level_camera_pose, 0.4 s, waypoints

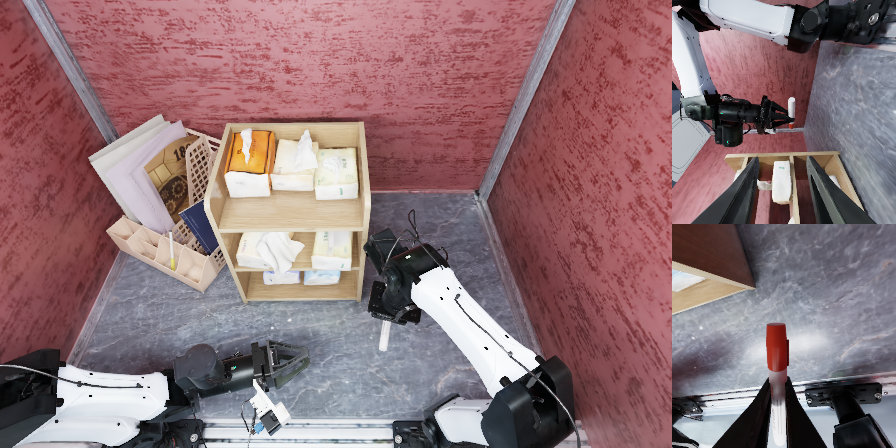R 111 733 349, -6 99 12, 97 8 -24, 16. L -68 710 250, 97 2 24, -2 100 0, 50. Camera 905, 0 77 64, 100 0 0
R528683337494599512597508476016 L483678312597502524498600500050

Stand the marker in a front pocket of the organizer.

R508679331483598513598517503012
